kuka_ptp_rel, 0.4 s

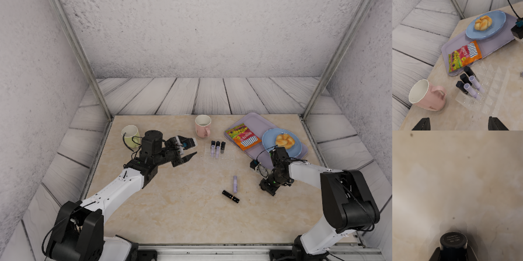R joints 7 95 47 -31 -8 -37, 292 -246 14, 18 17 -97, 69 -72 0, 19. L joints -21 77 48 6 31 42, 349 83 235, 56 -76 -33, -79 -37 -48, 50. Camera -135 61 887, 66 0 -75, 0 -100 0

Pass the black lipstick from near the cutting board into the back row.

R: PTP_REL {A1 0.42, A2 -3.68, A3 0.61, A4 -0.32, A5 -0.23, A6 0.48}
R: GRIP(0.0)
L: PTP_REL {A1 -2.29, A2 3.11, A3 4.64, A4 -3.05, A5 -1.71, A6 1.57}
L: GRIP(50.8)
